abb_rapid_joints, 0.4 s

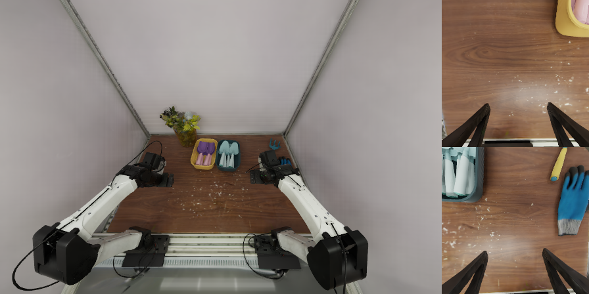R joints 12 71 56 -53 5 10, 281 -262 143, 39 -1 -92, 0 -100 1, 91. L joints -12 72 55 -54 -4 -11, 267 262 131, 32 0 -95, 0 -100 0, 90. Camera -49 -60 800, 64 2 -77, 1 -100 -2
T_ROB_R: MoveAbsJ [11.7,71.0,56.5,-52.6,5.1,10.2], vmax, fine, tool0;
T_ROB_R: g_MoveTo 90.8;
T_ROB_L: MoveAbsJ [-12.3,72.2,55.0,-54.0,-3.9,-11.3], vmax, fine, tool0;
T_ROB_L: g_MoveTo 90.5;

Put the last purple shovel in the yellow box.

T_ROB_R: MoveAbsJ [11.6,72.4,55.8,-54.3,4.0,10.4], vmax, fine, tool0;
T_ROB_R: g_MoveTo 91.8;
T_ROB_L: g_MoveTo 91.4;
